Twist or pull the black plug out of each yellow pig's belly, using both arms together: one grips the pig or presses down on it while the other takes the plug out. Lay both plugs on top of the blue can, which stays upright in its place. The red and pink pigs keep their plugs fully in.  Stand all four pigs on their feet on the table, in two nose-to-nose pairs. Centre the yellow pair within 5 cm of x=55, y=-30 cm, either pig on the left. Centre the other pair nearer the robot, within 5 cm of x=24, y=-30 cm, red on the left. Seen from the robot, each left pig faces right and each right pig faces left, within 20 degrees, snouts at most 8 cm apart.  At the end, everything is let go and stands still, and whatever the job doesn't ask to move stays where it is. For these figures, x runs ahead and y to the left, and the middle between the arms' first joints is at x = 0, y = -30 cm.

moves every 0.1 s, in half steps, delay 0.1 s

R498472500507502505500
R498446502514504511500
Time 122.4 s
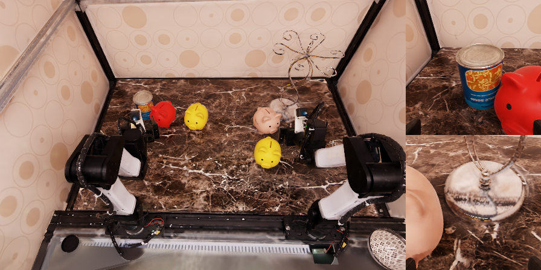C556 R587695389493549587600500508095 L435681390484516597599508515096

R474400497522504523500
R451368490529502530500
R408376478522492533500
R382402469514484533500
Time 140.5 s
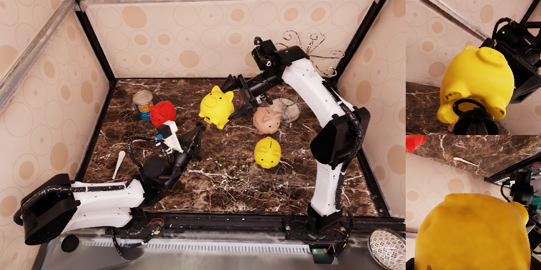C556 R515642371418555483532519407090 L497642354550477584568450446001

R551614655542550431490 L449534647459468555500
R558608662544554431490 L440556643448472559500
R562598665548556434490 L421572631434476558500
R564592665548558434490 L411578621426478555500
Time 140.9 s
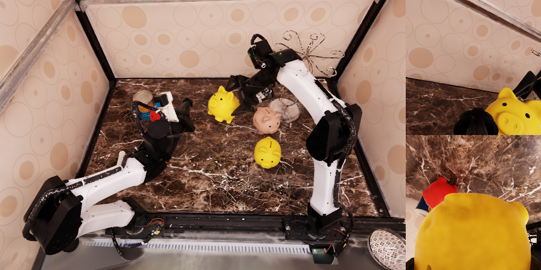C556 R523659391443581513520529406090 L483642381528505596590463476001

R564590661549558434490 L401582609419484549500
R567588656549560434490 L395584600412488544500
R569584646550560432490 L391588589407494539500
R573584637550560430490 L391586577404498532500
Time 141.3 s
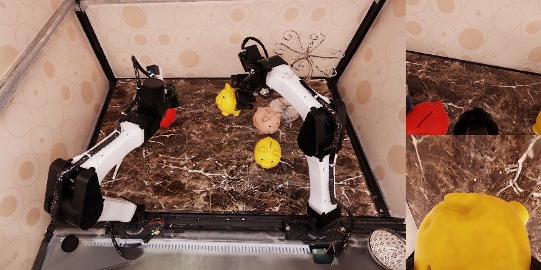C556 R530673410476589539511542410090 L464648403509543590598479501001

R566584613546552440490 L389582558408502525500
R559578593543546447490 L388580541411504519500
R548560566536534464490 L386576519414506514500
R535552550527526477490 L385574506418508511500
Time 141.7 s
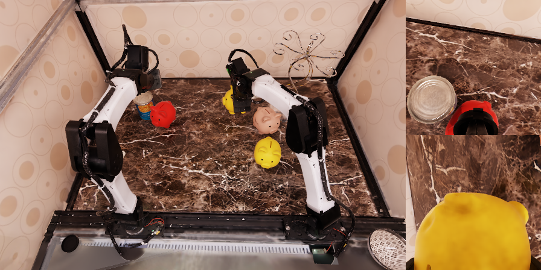C556 R536686420503585552508552415090 L447654417499571570599492510001

R526538536519518487490 L401570487427510506500
R519528530514514491490 L416566471436510504500
R515520525512512492490 L445554459449510500500
R516518521510512492490 L467542461460508498500
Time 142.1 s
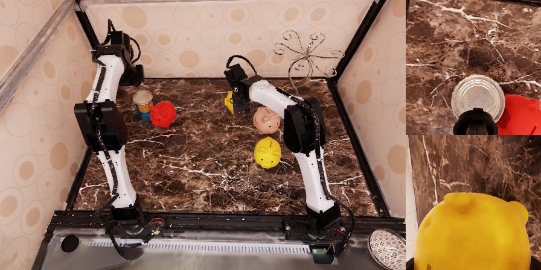C556 R538690423509582557507557418090 L428663422495590544600501510001

R517520518508512491490 L486528465472506497500
R517520516506512491490 L495518475482504497500
R518522514506510491490 L498514479487502495500
R518522514506510491490 L498512487491500496500
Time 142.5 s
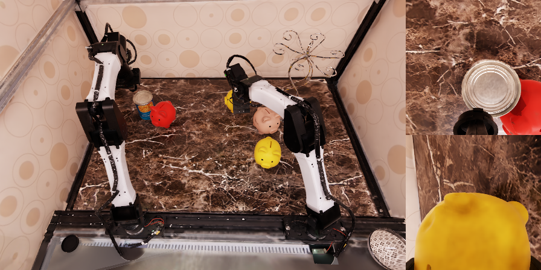C556 R538690424510581558506558419090 L426665419496593536600502506001

R516518511503508493490 L498510491493498497500
R513510509503506494490 L497508493495498495500
R509500506503504496490 L497508495494498497500
R505494505 L496508497
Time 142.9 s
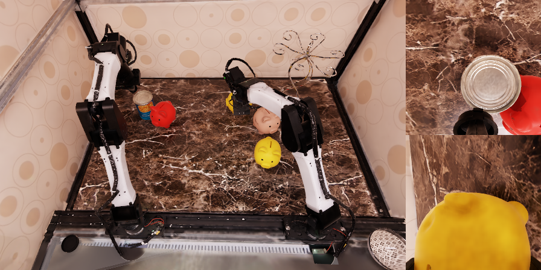C556 R539693425515580559506559419090 L426665418497594534600501506001

R502494502 L498506500
R500496500
R500496500
hold
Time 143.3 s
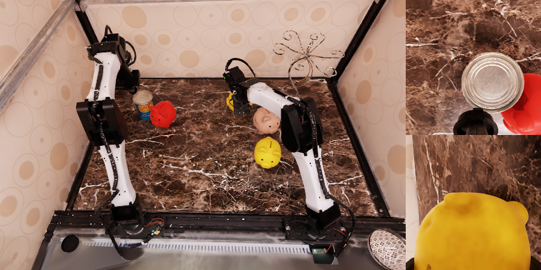C556 R540693425516579559505559420090 L426666417497595532600501507001

hold
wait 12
R498496500500500502514 L501510506
R498496500500500502506 L500522512498500500500
R498486500 L500544520496500499500
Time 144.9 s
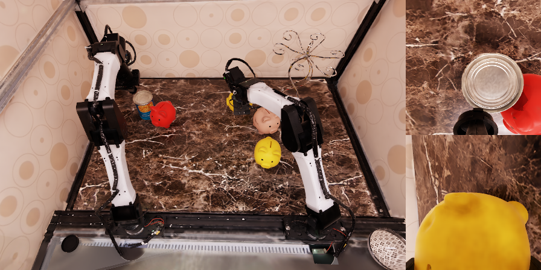C556 R540693425515579559505559419092 L426666418497594533600500507001

R498480498 L501566527492500498500
R499452494 L502564523
R498424489 L501552515
R500418449493490484500 L502530509
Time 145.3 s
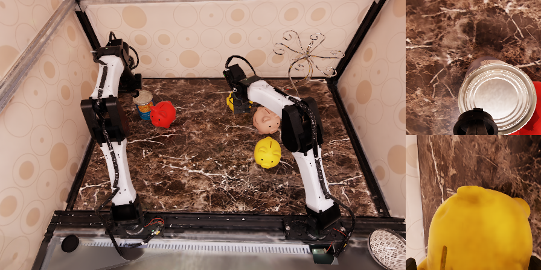C556 R539689426515579559505559420094 L426675421498596529600500507001

R501424409486480469500 L503522505
R511466361476468446500 L504508503
R521502341471458431500 L504504503
R537532342464454422500 L504500499502500500514
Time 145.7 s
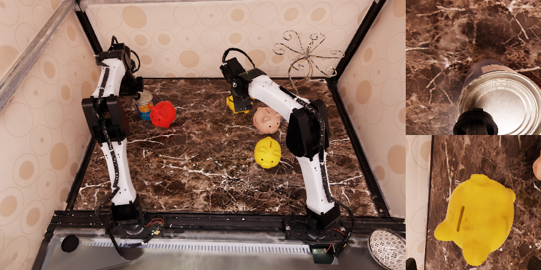C556 R537677414518580558520555419094 L426680421498596528600500507001

R546536358465454420500 L504496499502500500510
R550520379464452422500 L505496497502500500506
R552504388464452424500 L505498495
R550484402462452423500 L505494493
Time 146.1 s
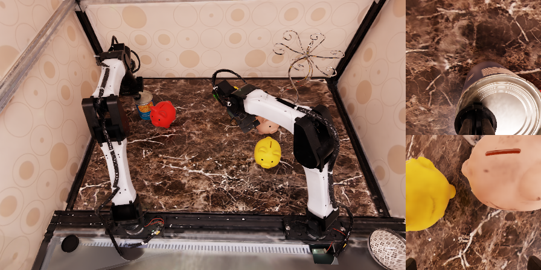C556 R541682390534580549558523422094 L426681422498596529600500507010

R549476408458452423500 L503484494
R546472409454450422500 L502468492
R542466410450450421500 L502456490
R531470406447450425500 L504436491
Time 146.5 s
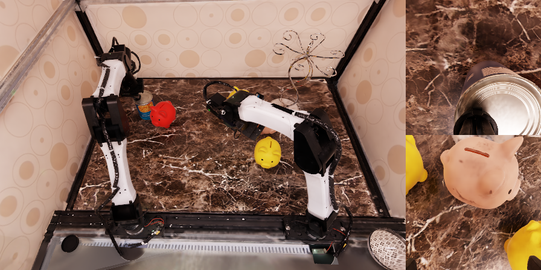C556 R543680379546577544576493435094 L426681422498596528600500507010

R524480399445450428500 L503422493506502501500
R519504394444454434500 L534436480499514518500
R516520395444460440500 L568466462487526536500
R519528412455472450500 L602496445478538551500
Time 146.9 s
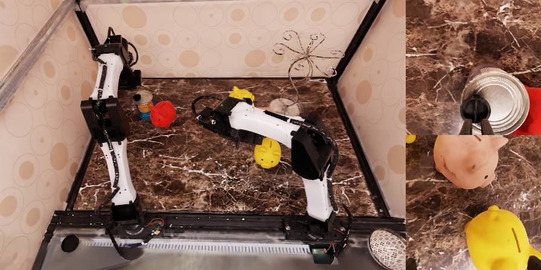C556 R542676364555573541583458464094 L428671421494595531600505504010

R523534425461482460500 L622504438477546557500
R526526450471490470500 L609508430476546561540
R525518466480496476500 L589504430480542563540
R525514476486498479500 L566500435484538560540
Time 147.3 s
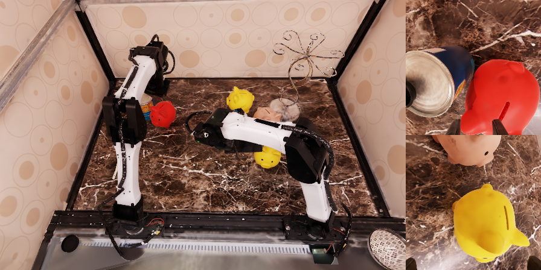C556 R542678357559572538581447475094 L454676413478595523593528475049

R522514480487498481500 L548496442489534555540
R522514480487498481500 L521488457494524544537
R522514480487498481500 L506480471497518534517
R518512483489498484500 L489474484502510523500
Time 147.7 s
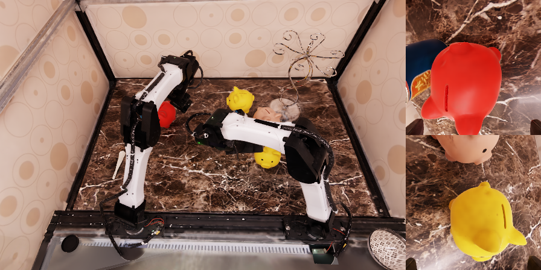C556 R543679357561571536579444476094 L464679406464591522581542459093

R512506490492500490500 L482476488501504516500
R507500493497500495500 L482476490502502513500
R507496495 L485474491502502511500
R507496497 L487474491502502509500
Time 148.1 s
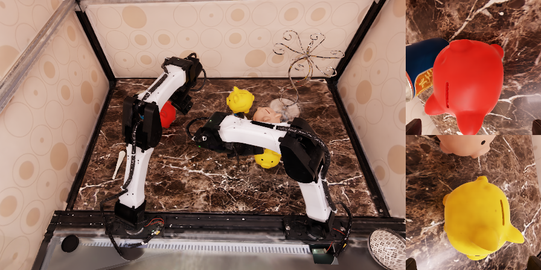C556 R544681355564569534577440479094 L464679406459589523578547458094

R504494499 L487474491501502506500
R504494499 L489478494501502506500
R504494499 L493484495
R504494499 L496492497
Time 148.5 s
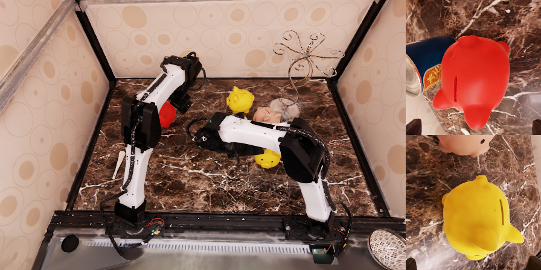C556 R544681355564569534577439479094 L462676405457587524576549458094

R504494499
R504494499
R504496499
R504494499
